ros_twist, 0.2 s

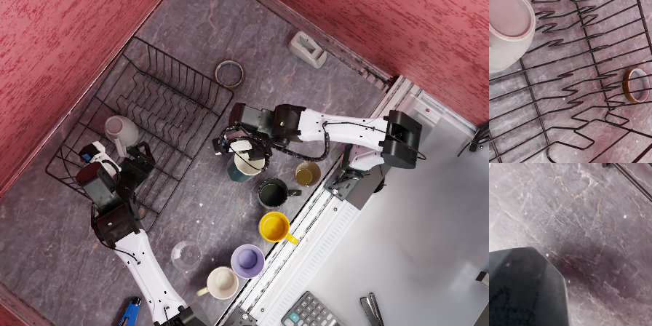R 273 -138 133, 24 37 -90, 79 -62 -4, 7. L 460 51 231, 38 -61 -70, -22 -79 57, 94. Camera 138 38 1352, 9 -12 -99, -80 -60 0

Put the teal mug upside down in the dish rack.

right_twist: {linear: {x: -0.026, y: 0.060, z: 0.053}, angular: {x: 0.62, y: -0.28, z: -0.01}}
right_gripper: {position: 0.000}
left_twist: {linear: {x: -0.101, y: 0.027, z: 0.054}, angular: {x: -0.35, y: 0.56, z: 0.28}}
left_gripper: {position: 0.094}
